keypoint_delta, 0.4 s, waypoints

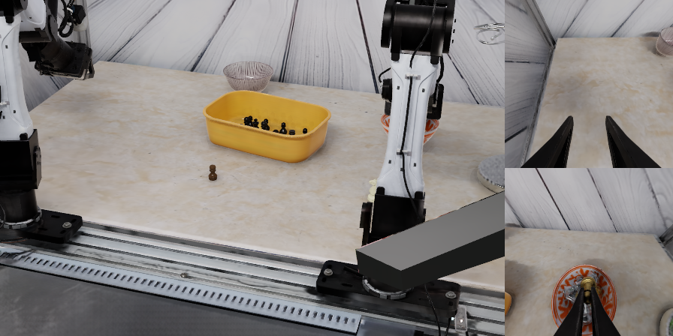R 315 628 1443, 21 46 86, 97 -1 -23, 12. L -361 620 1591, 23 65 73, 95 0 -30, 43. Camera 731, 0 47 88, 100 0 0

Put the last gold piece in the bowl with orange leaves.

R501522502513496499489496505 L500500500504500498496501501
